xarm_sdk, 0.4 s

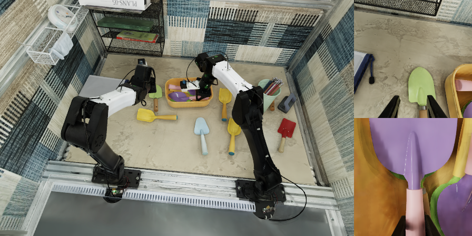R 430 -23 44, -4 22 -97, 100 10 -1, 23. L 426 232 129, 78 6 -63, 13 -99 7, 35. Camera -182 46 845, 51 3 -86, 9 -100 2
right.set_servo_cartesian([429.5, -23.3, 44.0, -179.2, -13.0, 95.5])
right.set_gripper_position(209)
left.set_servo_cartesian([426.5, 232.4, 128.7, 173.7, -50.8, 12.2])
left.set_gripper_position(328)

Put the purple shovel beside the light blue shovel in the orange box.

right.set_servo_cartesian([429.3, -22.5, 46.2, -179.2, -13.5, 95.5])
right.set_gripper_position(314)
left.set_servo_cartesian([427.0, 219.7, 129.8, 173.8, -52.0, 12.6])
left.set_gripper_position(336)
